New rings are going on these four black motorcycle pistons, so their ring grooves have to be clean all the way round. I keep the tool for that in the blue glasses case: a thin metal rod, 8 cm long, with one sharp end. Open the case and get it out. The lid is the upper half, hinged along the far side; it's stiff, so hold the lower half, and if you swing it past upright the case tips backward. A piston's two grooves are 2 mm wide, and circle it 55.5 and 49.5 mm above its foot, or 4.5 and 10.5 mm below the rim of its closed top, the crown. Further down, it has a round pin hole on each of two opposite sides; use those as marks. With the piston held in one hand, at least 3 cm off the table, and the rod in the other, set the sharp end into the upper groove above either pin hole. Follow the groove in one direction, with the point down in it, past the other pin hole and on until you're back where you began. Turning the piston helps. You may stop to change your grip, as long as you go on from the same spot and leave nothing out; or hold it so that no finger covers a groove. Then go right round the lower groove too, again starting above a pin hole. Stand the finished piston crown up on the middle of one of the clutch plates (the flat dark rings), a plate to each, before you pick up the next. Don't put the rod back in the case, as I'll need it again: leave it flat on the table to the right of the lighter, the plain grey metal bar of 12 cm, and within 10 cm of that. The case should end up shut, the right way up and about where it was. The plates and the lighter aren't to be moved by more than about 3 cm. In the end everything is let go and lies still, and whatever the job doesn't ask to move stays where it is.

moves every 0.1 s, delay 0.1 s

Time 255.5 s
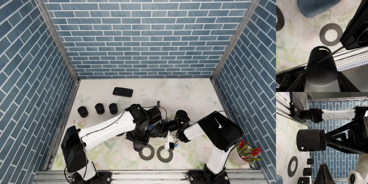C550 R512683328406500467500400500002 L500682318500600498593499464056

hold
L498500501
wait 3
R505499507500502500499
R509499514500505500499
R517499517500508500499 L499500504500503500490
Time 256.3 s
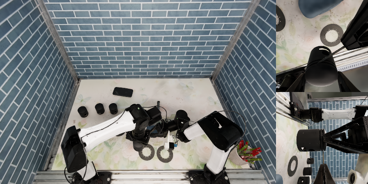C550 R512683329405500468500400500002 L499682319499600499594500465056

R523499516500510500499 L500500508500506500490
R525500512500514500499 L499501516500511500490
R524498510501517500499 L500501524500515500490
R519497511502524500499 L500502532499521500490
R516497514502529501499 L501502536499527500490
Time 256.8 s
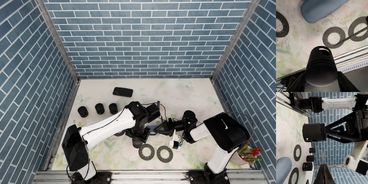C550 R522684334401501487499400502002 L498682325499600500589501455056

R510499515503533501499 L500502536499532500490
R506499517503535501499 L500502535499535500490
R502496518503536501499 L500502532499537499490
R500494517504537501499 L500502532499538499490
R500495519503538501499 L500502530498539499490
